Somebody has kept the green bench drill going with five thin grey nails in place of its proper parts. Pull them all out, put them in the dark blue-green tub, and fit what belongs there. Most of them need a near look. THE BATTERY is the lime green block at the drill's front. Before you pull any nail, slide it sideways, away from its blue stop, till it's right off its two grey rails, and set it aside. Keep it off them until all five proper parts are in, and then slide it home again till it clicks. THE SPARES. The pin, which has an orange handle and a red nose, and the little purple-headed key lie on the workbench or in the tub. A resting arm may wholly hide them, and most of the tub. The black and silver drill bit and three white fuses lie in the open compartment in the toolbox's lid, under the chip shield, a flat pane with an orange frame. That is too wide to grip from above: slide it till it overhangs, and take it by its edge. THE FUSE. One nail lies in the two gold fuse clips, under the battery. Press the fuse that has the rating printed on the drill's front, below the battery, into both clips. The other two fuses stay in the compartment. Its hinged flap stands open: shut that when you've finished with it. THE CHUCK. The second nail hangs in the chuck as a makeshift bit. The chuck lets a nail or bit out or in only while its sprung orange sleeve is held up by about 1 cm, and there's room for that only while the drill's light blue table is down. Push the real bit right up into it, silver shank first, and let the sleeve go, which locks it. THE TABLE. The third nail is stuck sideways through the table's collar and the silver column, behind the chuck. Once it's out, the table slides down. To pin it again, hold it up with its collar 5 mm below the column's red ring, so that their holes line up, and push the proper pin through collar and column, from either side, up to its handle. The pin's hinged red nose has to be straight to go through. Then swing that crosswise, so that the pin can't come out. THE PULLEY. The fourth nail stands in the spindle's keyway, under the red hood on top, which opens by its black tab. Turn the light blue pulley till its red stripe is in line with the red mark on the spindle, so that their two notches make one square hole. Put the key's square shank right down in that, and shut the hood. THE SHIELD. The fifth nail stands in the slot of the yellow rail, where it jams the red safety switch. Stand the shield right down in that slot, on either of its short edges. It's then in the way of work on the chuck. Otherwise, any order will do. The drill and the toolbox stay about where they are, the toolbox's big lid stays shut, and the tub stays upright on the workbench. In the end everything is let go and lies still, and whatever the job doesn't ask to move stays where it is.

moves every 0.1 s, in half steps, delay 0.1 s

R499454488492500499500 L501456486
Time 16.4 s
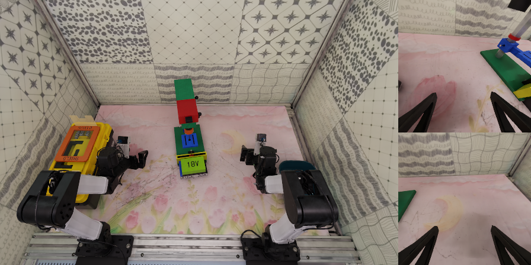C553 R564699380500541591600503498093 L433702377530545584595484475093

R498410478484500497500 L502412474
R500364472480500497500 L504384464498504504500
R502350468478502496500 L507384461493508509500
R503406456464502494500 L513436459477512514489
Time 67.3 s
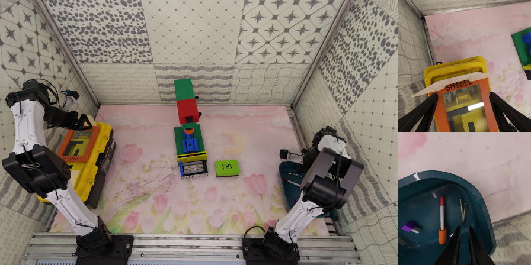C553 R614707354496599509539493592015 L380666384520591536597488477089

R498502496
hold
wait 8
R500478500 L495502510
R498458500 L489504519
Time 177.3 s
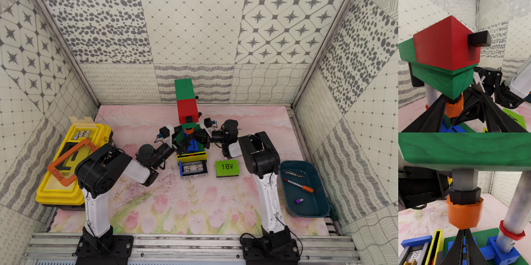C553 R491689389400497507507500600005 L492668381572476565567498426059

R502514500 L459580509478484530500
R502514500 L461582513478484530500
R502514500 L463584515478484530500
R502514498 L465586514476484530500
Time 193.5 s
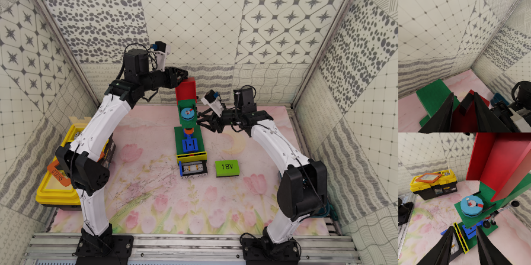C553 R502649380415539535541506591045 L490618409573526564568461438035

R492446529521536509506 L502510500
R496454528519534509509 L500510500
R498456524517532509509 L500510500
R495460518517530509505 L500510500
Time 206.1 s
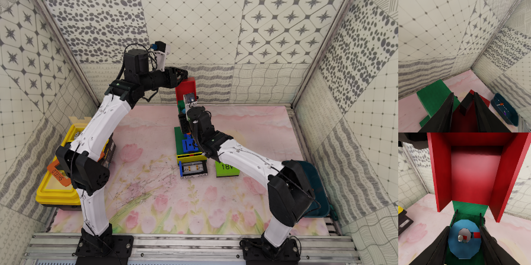C553 R491650390475529592596500527052 L489618410573525564568461438035

R506502500500554500500 L500506498
R506502500500554500500 L500504498
R506502500502554500500 L500506498
R506504500502554500500 L500506498
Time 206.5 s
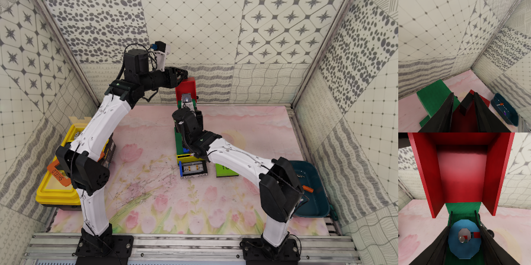C553 R491650390497530595600499503052 L489618410573525564568461438035

R506504500502554500500 L500506498
R506504498502554500500 L500506498
R506504498504552500500 L500506498
R504504498504538500500 L500506498
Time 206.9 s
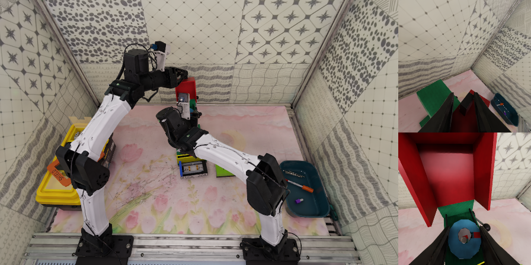C553 R491650391521531593598499478052 L489618410573525564568461438035

R502504498506524498500 L500506498
R500504498506514498500 L500506498
R500504498506512498500 L500504498
R500504498506510498500 L500506498
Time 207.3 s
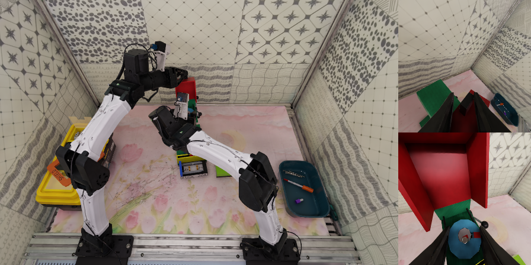C553 R491650391526532591596500473052 L489618410573525564568461438035

R500504498506510498500 L500506498
R500504498506510498500 L500506498
R500502500504508498500 L500506498
R500502500504506498500 L500506498
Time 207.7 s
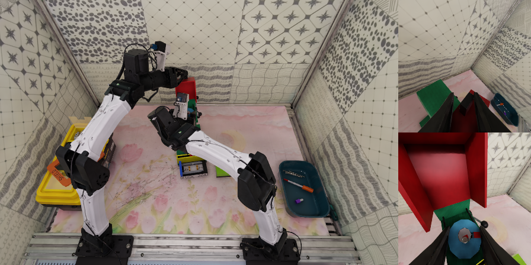C553 R491650391528530591595500470052 L489618410573525564568461438035

L500506498
L500504498
L500506498
L500506498
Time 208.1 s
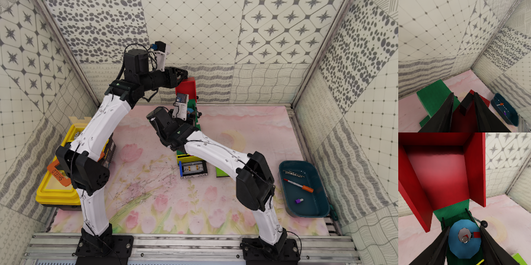C553 R491650391530529591595500469052 L489618410573525564568461438035

L500506498
L500506498
R500504500500500498515 L500504498
R500504500500500498515 L500506498
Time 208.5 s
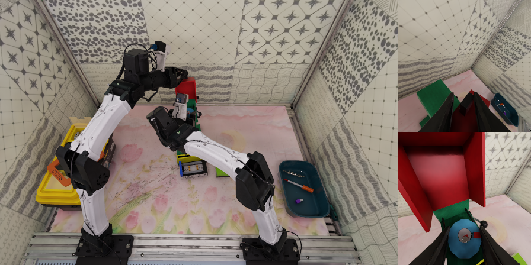C553 R491649390531528591595499468056 L489618410573525564568461438035

R500504502498498500510 L500506498
R500504506 L500506498
R501504508 L500506498
R498504506 L500506498
R496500504 L500504498
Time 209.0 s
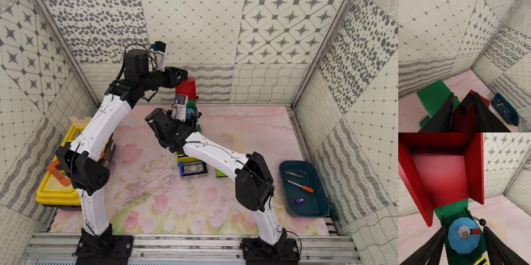C553 R491650389531528591595498468066 L489618410573525564568461438035

R496496504 L500506498
R500494506500484502500 L500506498
R503492508500470502500 L500504498
R503484508502458502500 L500504498
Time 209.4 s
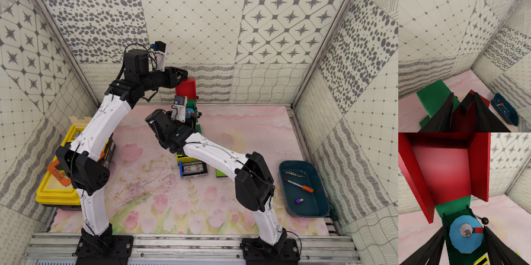C553 R490653389527529592596498473066 L489618410573525564568461438035

R501466508502448504500 L500504498
R497466508504446502500 L500506498
R495466508504444500500 L500506498
R492466507506444500500 L500506498
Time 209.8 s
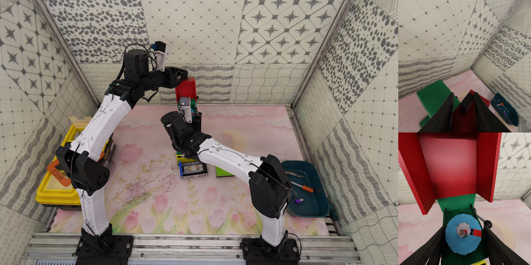C553 R492653390503531595600499497066 L489618410573525564568461438035

R490466503506444500500 L500506498
R488468499506442502500 L500506498
R488468497506442502500 L500504498
R486468495506440502500 L500506498
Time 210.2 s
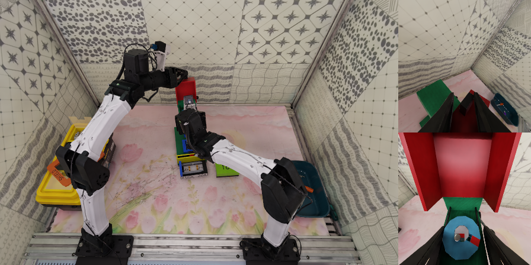C553 R492653391480533592598499522066 L489618410573525564568461438035

R485470493508440501500 L500506498
R487470491508440503500 L500506498
R489470491508440503500 L500506498
R493470490508442503500 L500506498
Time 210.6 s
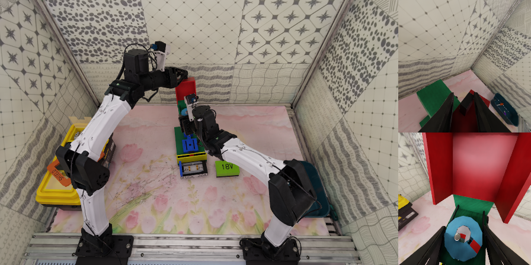C553 R491653390457533584589503545066 L489618410573525564568461438035

R493474492512438499500 L500504498
R490478495516446497500 L500504498
R488486495514462497500 L502502498
R481488489510476499500 L502502498
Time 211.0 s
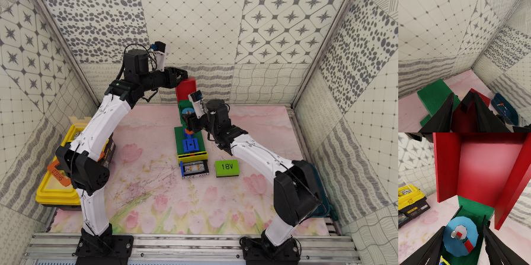C553 R493651391440532573578502563066 L489618410572526564568461438035

R483488493508486501500 L502502496
R486488495506490502500 L502502498
R486488495506490504500 L502502498
R488488495506490504500 L502502498
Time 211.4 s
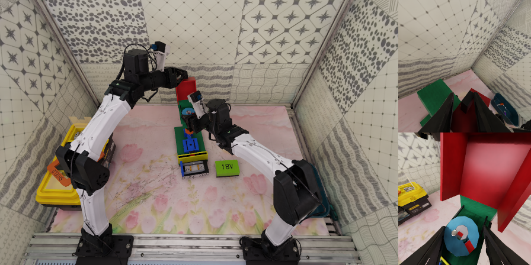C553 R493652390439532572576500565066 L489618410572526564568461438035

R488488495506492504500
R490488497504494504500
R492488497504496504500
R492488497504496504494
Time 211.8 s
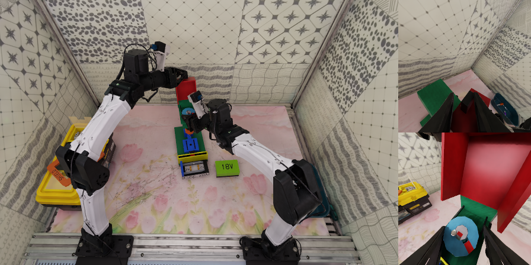C553 R493651391438531572575500566066 L489618410572526564568461438035

R492490497504496502494 L502502496
R492490497502496502488 L502502498
R492490497502496502494
R492490497502496502494 L502502498
